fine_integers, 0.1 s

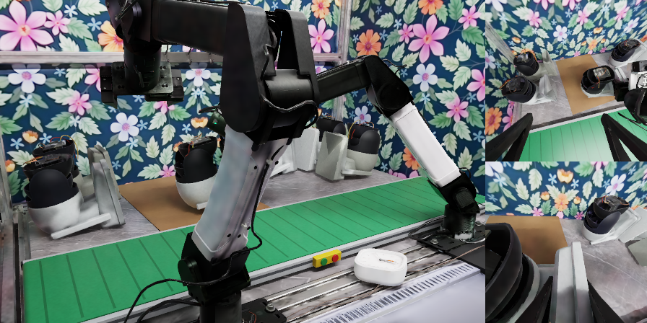R 423 24 142, 83 -28 -48, -21 -96 20, 40. L 335 294 313, 78 -23 -58, -27 -96 0, 96. Camera -436 544 411, 81 -51 -27, -53 -85 1
42298,2433,14218,24864,-1200,14186,3974,33474,29407,31252,26556,-3694,13714,9590

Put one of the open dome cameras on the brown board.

42337,2509,12703,24857,-1306,14349,0,33472,29407,31231,26558,-3692,13707,9590
